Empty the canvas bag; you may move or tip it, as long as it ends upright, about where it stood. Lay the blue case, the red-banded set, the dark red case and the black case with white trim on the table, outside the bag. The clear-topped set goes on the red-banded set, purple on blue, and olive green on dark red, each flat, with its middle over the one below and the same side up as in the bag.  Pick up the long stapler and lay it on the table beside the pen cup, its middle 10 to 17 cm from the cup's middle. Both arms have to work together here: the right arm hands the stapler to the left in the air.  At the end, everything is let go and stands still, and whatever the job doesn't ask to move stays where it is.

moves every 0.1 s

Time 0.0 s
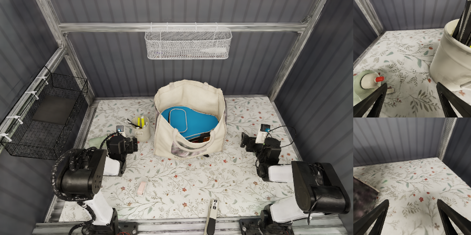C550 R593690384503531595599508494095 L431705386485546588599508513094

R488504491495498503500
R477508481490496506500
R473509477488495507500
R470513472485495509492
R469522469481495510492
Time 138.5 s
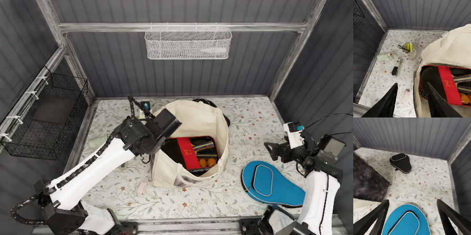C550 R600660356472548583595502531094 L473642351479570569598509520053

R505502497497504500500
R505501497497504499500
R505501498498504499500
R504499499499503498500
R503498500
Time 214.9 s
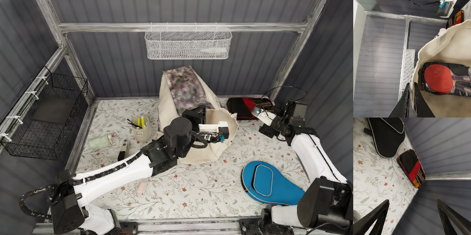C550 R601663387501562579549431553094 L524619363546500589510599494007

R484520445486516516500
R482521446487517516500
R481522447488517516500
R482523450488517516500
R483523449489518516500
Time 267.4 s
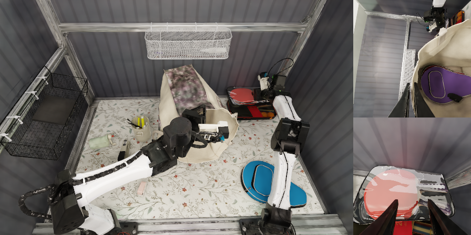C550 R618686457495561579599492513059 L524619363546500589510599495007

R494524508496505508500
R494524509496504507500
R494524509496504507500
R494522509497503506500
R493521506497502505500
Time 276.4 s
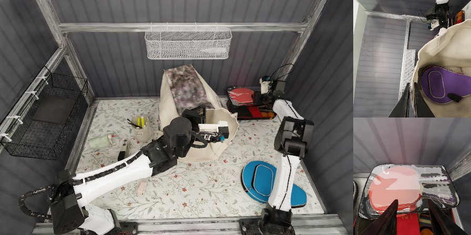C550 R617688452496559581600500505059 L524619363546500589510599495007

R496523521494497501500
R495520520494497501500
R493522516494497501500
R492525512493497501500
R491532505492498502500
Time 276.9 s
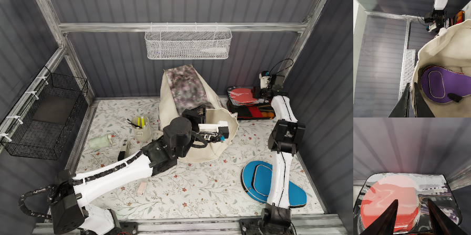C550 R618687462496558582600500505059 L524619363546500589510599495007

R491535502492498502500
R492539498492498501500
R493538499494498501500
R493535499495498501500
R493534500496498501500
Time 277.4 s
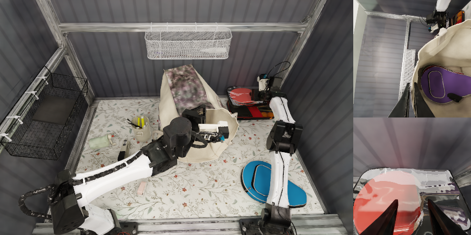C550 R618693461495562579600501506059 L524619363546500589510599495007

R493530501497498500500
R494527502
R494525502
R494523502
R494524501
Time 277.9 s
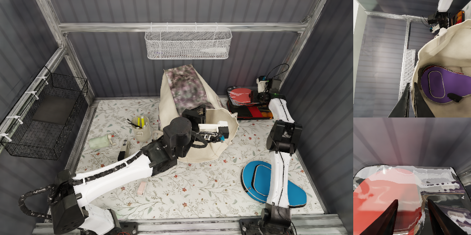C550 R618696461495562579600501506059 L524619363546500589510599495007

R493524501
R493522501498498500500
R493522499496498501500
R493522498496498501500
R493522498496498501500
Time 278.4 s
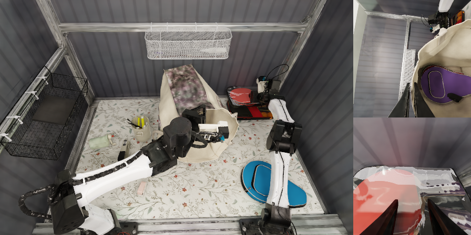C550 R618696462495560580600500506059 L524619363546500589510599495007

R493522498496498501500
R493522498496498501500
R493522497496498501500
R493521497496498501500
R494521497495498501500
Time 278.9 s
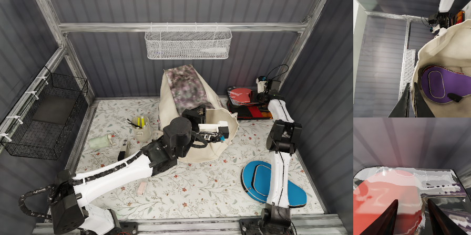C550 R618696463495559581600500506059 L524619363546500589510599495007

R495521496494499501500
R495520495494499501500
R495519494494499501500
R495518494494499501500
R495518494494499501500
R496517495495499501500
R496516495495499501500
R496516495495499501500
R496516495495499501500
R496516495495499501500
R496516495495499501500
R496516495495499501500
R496516495495499501500
R496516495495499501500
R496516495495499501500
R496516489495500501500
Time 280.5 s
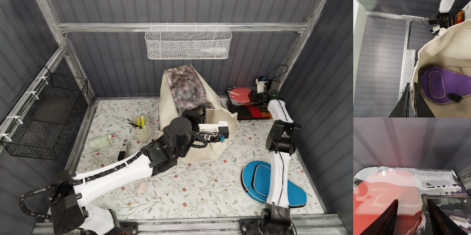C550 R618697463495558581600500506059 L524619363546500589510599495007

R495516483495500501500
R495516477494500501500
R495516472492500501500
R496517475491501502500
R498517475490501502500
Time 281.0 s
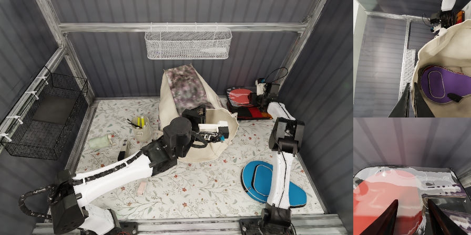C550 R616696460495555583600499507059 L524619363546500589510599495007

R499517475490501502500
R500517473489501502500
R500517475489502502500
R501517475489502502500
R502517474489502502500
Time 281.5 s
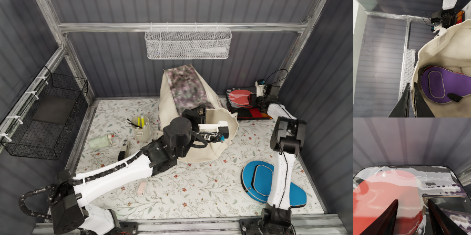C550 R615696457495554584600498507059 L524619363546500589510599495007

R502517474489502502500
R503517476489502502500
R503517477489502502500
R504517478488502502500
R504517479488502502500
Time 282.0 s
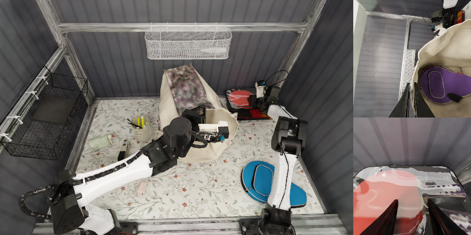C550 R615696456495554584600498507059 L524619363546500589510599495007

R504517479488502502500
R504517479488502502500
R504516479488502502500
R504516480488502502500
R504516480488502502500
R504516480488502502500
R504516480488502502500
R504516480488502502500
R504516480488502502500
R504516480488502502500
R504516480488502502500
R500500500500500500500
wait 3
R502507495496500501500
R503512491493501502500
R504513486493501502500
R505516480491502503500
R505516473491503503500
R506516467490504503500
R508516461489505503500
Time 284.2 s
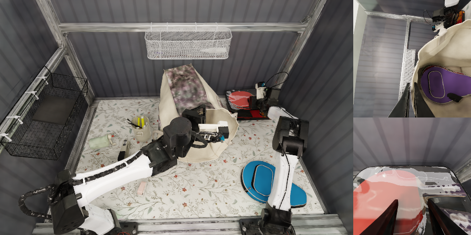C550 R614696453495552585600498507059 L524619363546500589510599495007

R510516460490506503500
R513516460490507503500
R515516460490508502500
R515515463490508502500
R516515465490508502500
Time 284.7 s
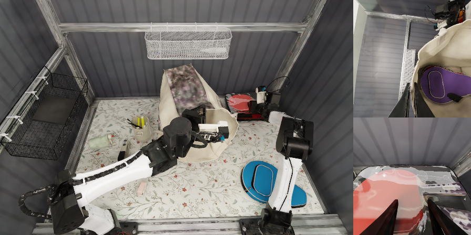C550 R612696444495552585600499507059 L524619363546500589510599495007

R517514470490508502500
R518514473490508502500
R518509477489508502500
R518505479489507502500
R518496480489507502500
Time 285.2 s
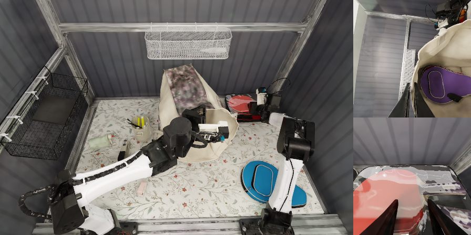C550 R612696442495553585600500506059 L524619363546500589510599495007

R517488481490507502500
R517481482491506502500
R517474484492506501500
R517471487494506501500
R517469489497506500500
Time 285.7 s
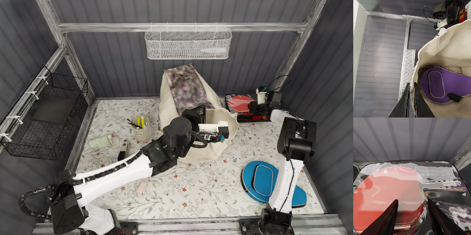C550 R612696440494560579600502506059 L524619363546500589510599495007

R518469491499506500500
R518469492501506499500
R518469493502506499500
R519468494503506499500
R519468495503506499500
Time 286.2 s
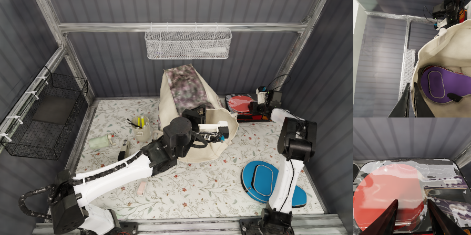C550 R611696439494563578600503506059 L524619363546500589510599495007

R519468495503506499500
R518469497504506499500
R515471501506505499500
R509472507508503498500
R502472511510500498500
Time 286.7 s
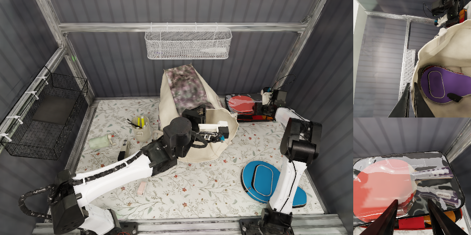C550 R617696435498567574600504499059 L524619363546500589510599495007

R498474512510499498500
R498478512509498498500
R498483510507498498500
R499490507505499499500
R500493505503499499500
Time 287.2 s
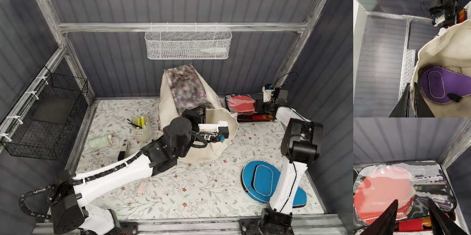C550 R617690437499562578600502499059 L524619363546500589510599495007

R499495504
R499497502
R499498501
hold
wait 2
R497490490 L500496499497501499493
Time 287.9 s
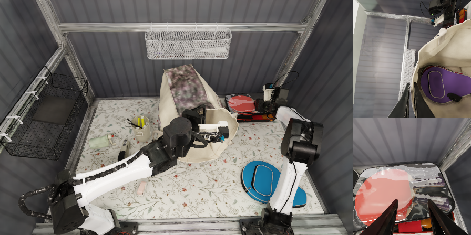C550 R617689438500561579600502499059 L524619363546500589510599495007

R496479480501498500500 L500492498494501499493
R495471470 L500488498491502499493
R495480473 L499489498492501499493
R494489470497498501495 L500492497491502499493
R495499465494499502495 L501497497489502500493
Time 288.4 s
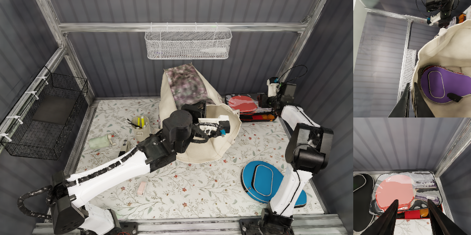C550 R615673432499554584600499501058 L523613363546503589513599490007

R494503457492499502500 L501498497487503501493
R497503466494500502500 L502500498489502501493
R497499465495500502500 L503502499488502501493
R496501462495500502500 L503506500487502502493
R494504455493500502500 L504507500485501503493
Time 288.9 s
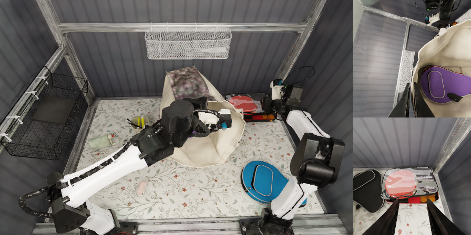C550 R613666418499555583600500502055 L523607361550512586515596478007

R496506464494500502500 L502508501488501503493
R495504465494500502500 L500508500488500502493
R494506462493500502500 L499508498487500501493
R493507455492500503500 L500506498486499501493
R495508464493500502500 L500506499488499501493
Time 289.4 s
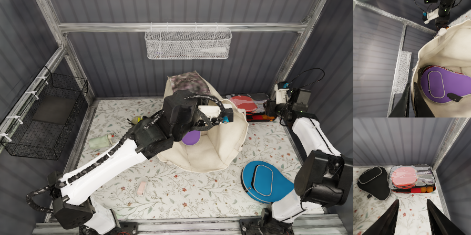C550 R610659406499555584600500502055 L524604360551520584515594469007

R495506464494500502500 L499507497488498500493
R494509462493499503500 L499509495486497501493
R493509455491499503500 L499508494485497500493
R495510465492500503500 L499510496487497501493
R494508465492500503495 L499511492486496500494
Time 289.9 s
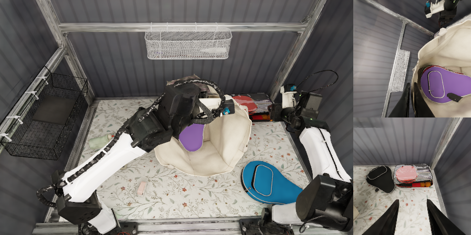C550 R608649392499553585600499502054 L522599358551527582519589459007

R493512463491500503495 L500511489483496500493
R494517466490500503500 L501512490484496500493
R495516471491500503500 L500514488483494499493
R497518477491500503500 L498519485481492500493
R498523484491500503500 L499522485481491501494
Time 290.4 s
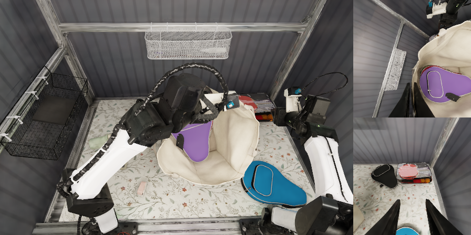C550 R606645382499553585600499502051 L524595353552535578525581448006

R499525489491500503500 L498525486481490501494
R500525493492499503500 L495529490484490503494
R500525495492500503500 L493530495487490505494
R500524496493500503500 L493529499490492506494
R500523496493500503500 L494524502493493506494
